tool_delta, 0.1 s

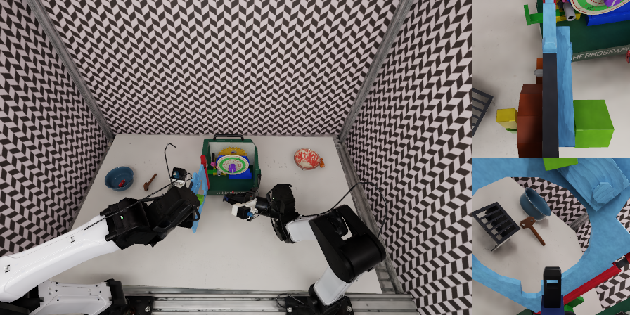R -22 706 407, -95 8 31, 15 -73 67, 10. L -147 619 340, 13 70 70, 99 -1 -17, 8. Camera 870, 0 77 64, 100 0 0

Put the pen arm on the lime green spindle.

R513512517501511486490 L500500500500500500492
